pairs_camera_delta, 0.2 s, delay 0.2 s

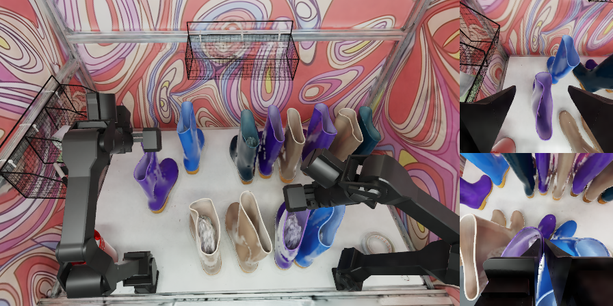R 204 119 672, -21 27 94, 97 -6 23, 3. L -270 -36 720, -1 -9 100, 100 -3 1, 86. Camera 874, -1 -64 -77

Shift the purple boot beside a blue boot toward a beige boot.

R: position x=-11 y=+4 z=-11 rotation rx=-0.9 ry=-4.5 rz=-0.6 grip=-3 | L: position x=+0 y=+0 z=+0 rotation rx=-0.1 ry=+0.0 rz=+0.0
